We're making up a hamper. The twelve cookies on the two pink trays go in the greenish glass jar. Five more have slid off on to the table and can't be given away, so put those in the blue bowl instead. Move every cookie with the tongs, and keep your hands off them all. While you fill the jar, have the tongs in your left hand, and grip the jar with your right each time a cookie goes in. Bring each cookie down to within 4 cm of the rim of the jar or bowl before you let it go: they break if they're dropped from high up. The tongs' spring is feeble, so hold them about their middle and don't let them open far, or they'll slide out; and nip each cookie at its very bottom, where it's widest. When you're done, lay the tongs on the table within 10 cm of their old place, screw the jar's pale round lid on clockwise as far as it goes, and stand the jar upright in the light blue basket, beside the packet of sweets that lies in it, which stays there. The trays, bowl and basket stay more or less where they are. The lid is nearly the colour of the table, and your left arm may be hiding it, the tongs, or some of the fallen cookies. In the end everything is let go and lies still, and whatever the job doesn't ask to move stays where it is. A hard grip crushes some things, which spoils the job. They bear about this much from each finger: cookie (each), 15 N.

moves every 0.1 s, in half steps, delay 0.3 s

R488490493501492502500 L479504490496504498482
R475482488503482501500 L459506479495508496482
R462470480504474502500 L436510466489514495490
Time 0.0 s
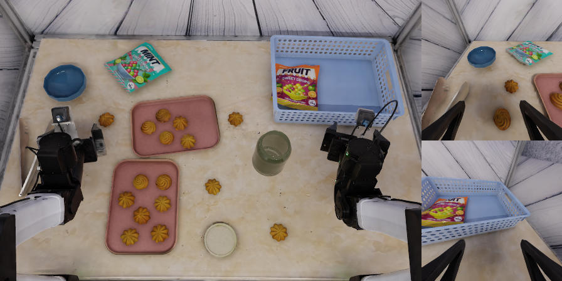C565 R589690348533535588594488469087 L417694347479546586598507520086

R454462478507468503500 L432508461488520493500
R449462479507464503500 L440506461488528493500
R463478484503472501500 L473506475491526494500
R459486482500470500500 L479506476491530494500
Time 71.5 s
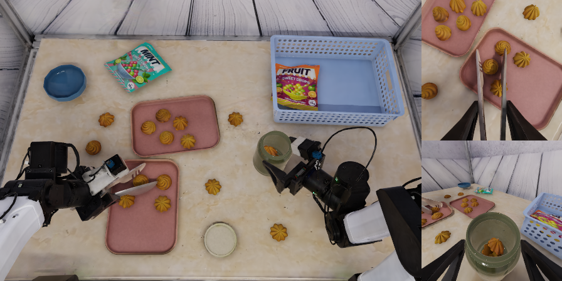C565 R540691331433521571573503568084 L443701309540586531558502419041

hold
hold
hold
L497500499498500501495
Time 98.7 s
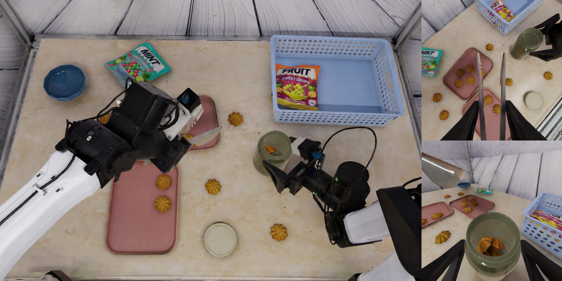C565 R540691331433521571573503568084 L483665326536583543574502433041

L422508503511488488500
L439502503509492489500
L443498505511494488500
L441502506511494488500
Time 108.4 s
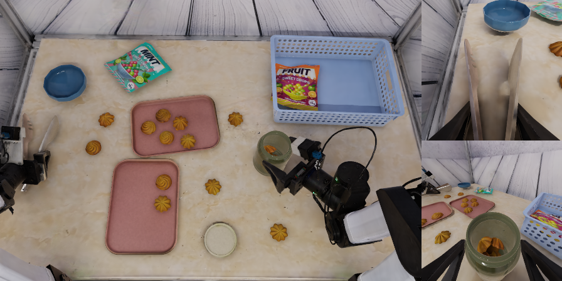C565 R540691331433521571573503568084 L385714339504563577600500495057

L502500499502500499493
L500500500502500499493
L500500500500500500494
hold
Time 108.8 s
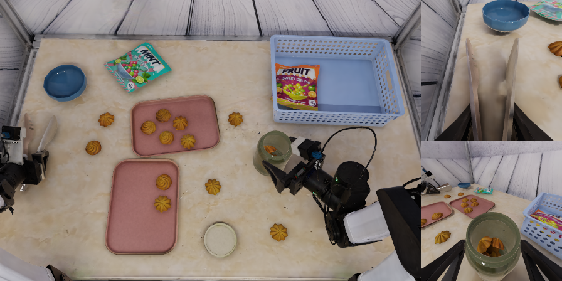C565 R540691331433521571573503568084 L386714339504563577600500495048

hold
hold
hold
L500486500
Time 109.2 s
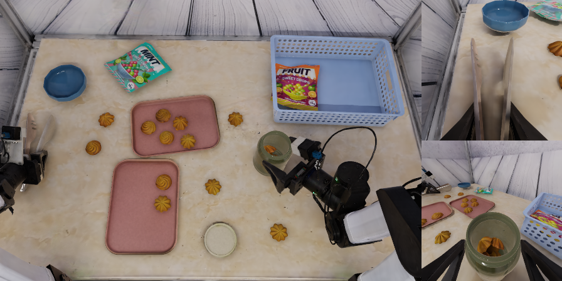C565 R540691331433521571573503568084 L386714339504563577600500495041

L500472500
L500456500
L500440500
L496432505
L492432510508500504500
L492448510508500504500
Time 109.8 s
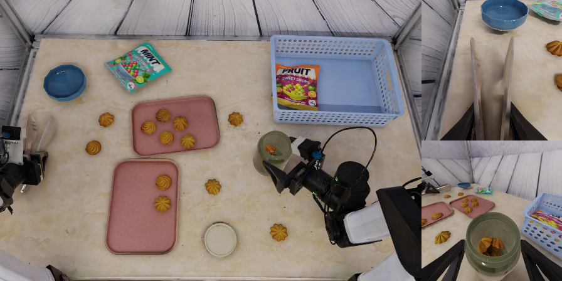C565 R540691331433521571573503568084 L387713338506565575600497495041

L494464509505500504500
L494468509506500505500
L492466513509500506500
L489464515510500508500
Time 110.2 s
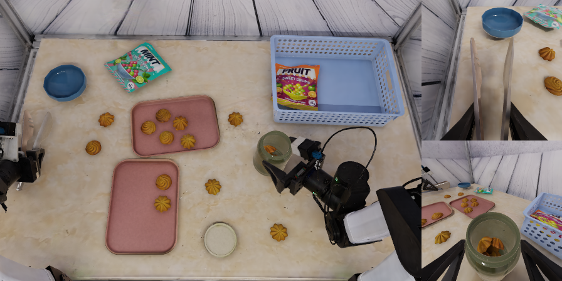C565 R540691331433521571573503568084 L387708338506566575600497495041

L489462515510500508500
L490466514510500508500
L492474510508500504500
L496490505
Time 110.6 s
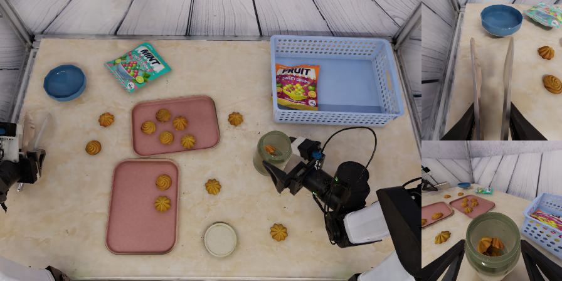C565 R540691331433521571573503568084 L387708337507566575600496495041

L498498504
hold
hold
L503472501
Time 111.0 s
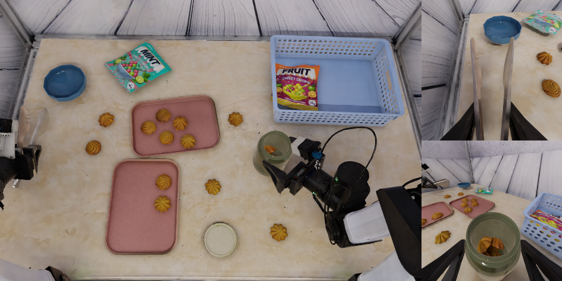C565 R540691331433521571573503568084 L386704339505564577600499495041

L506448498500504500500
L535430481491518501500
L563428462484534501500
L590456444474544501500
L604488432466548499500
L586516439465538495500
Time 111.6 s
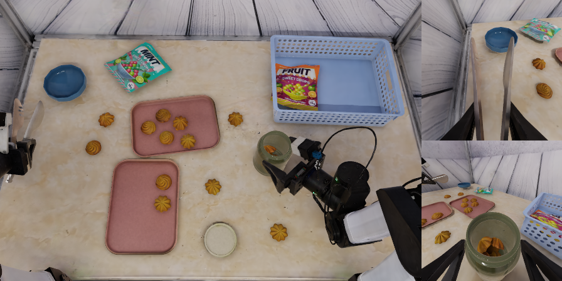C565 R540691331433521571573503568084 L386694340505562578600502491041

L585522437466538497500
L586514439468542500500
L570506450477534501500
L573500450476536504500
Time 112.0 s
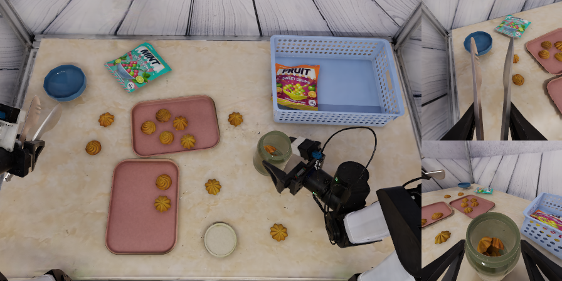C565 R540691331433521571573503568084 L397687335518570570596504471041

L575504446474538508500
L562508453476532507500
L567510449475534510500
L568514447473536511500
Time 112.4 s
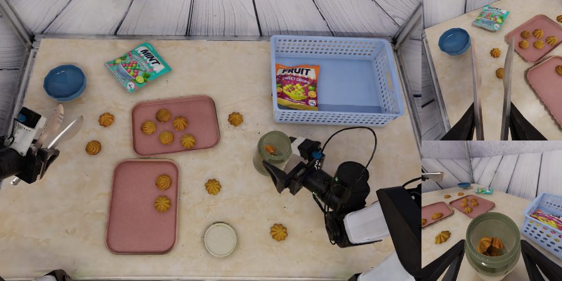C565 R540691331433521571573503568084 L408686330529576559589503454041

L554512451476528511500
L561512451477532513500
L563514450477534516500
L550514456479528515500
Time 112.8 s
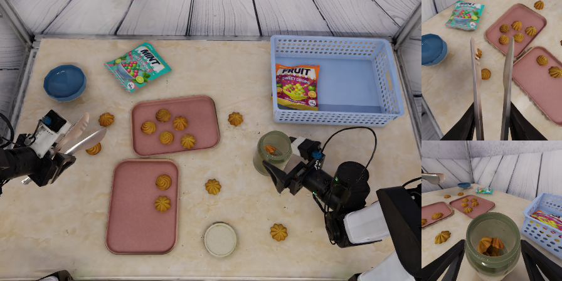C565 R540691331433521571573503568084 L419686326535581547578503437041

L559516455477530516500
L559518452476532519500
L548518457480526516500
L553522457479528519500
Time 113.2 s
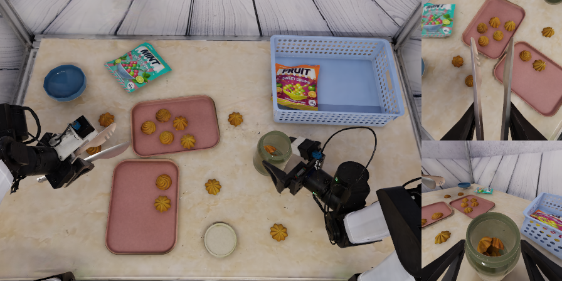C565 R540691331433521571573503568084 L430686323538585536565503424041

L553530457480528521500
L548528460480526521500
L543536463481522518500
L525540469481516518500
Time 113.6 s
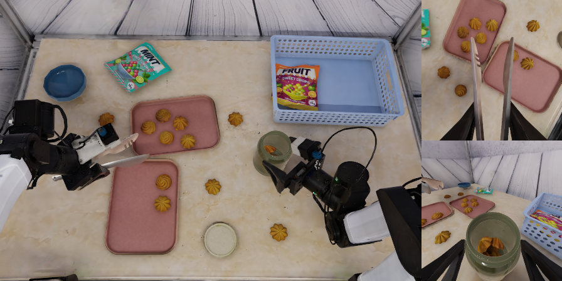C565 R540691331433521571573503568084 L440686320537589527551504414041

L520540472481512518500
L516538474484510516500
L511532478486508515500
L500526483489504512500
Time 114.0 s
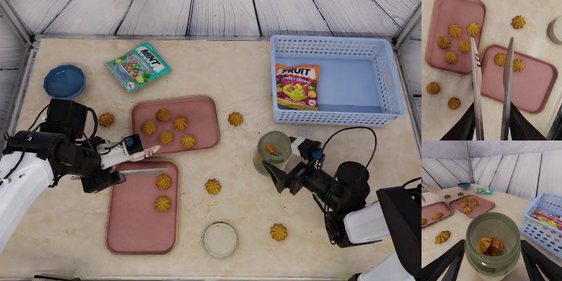C565 R540691331433521571573503568084 L449689317535592519537505407041

L496528483488500511500
L493530483488500511500
L495534482488500511500
L495540479486500512500
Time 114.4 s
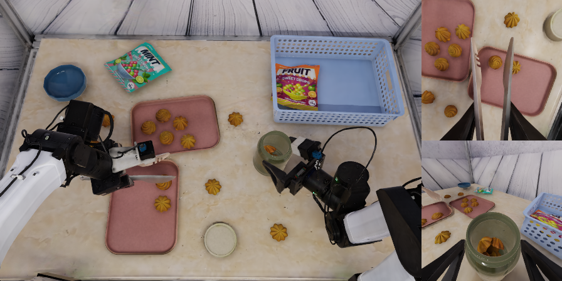C565 R540691331433521571573503568084 L453691316533593515531505405041

L496542476485500510500
L492540474485500510500
L488538472485498510500
L485534471484498509500
